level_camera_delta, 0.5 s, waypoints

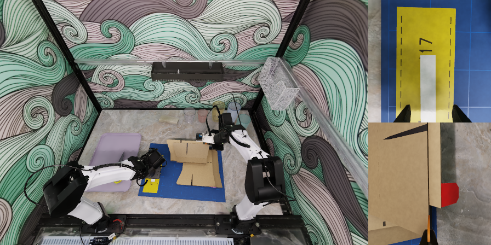R 130 757 490, -39 86 32, 7 -32 95, 2. L -168 842 368, 4 91 40, 100 -2 -4, 42. Camera 887, 0 76 65, 100 0 0

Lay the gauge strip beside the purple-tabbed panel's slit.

R500500500500500500498 L498530502500500502499
